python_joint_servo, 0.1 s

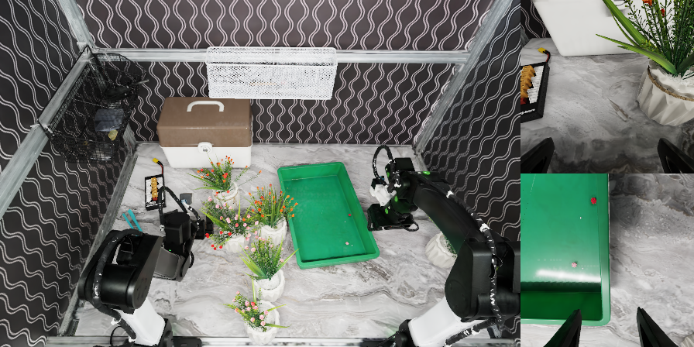R joints 2 92 72 -63 -3 -5, 311 -286 119, 12 7 -99, 13 -99 -5, 52. L joints -8 96 20 51 -7 -1, 382 274 64, 91 1 -42, -1 -100 -4, 99. Camera -129 61 894, 63 0 -77, 1 -100 1
right.servo_j([0.029, 1.606, 1.264, -1.101, -0.059, -0.088])
right.gripper.move(0.052)
left.servo_j([-0.146, 1.673, 0.351, 0.881, -0.129, -0.020])
left.gripper.move(0.099)

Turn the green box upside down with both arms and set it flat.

right.servo_j([0.017, 1.638, 1.276, -1.131, -0.122, -0.112])
right.gripper.move(0.051)
